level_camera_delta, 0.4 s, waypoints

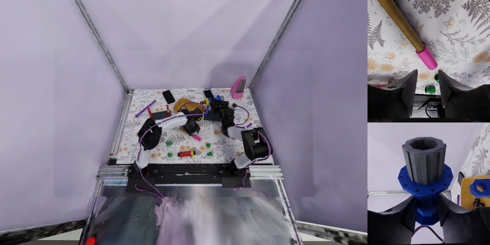R 184 737 608, -18 -1 98, 0 100 1, 34. L 62 888 430, 14 98 16, 83 -20 51, 39. Camera 958, -2 86 51, 100 2 0

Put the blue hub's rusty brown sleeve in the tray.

R500500500500500500466 L498466518526539484499
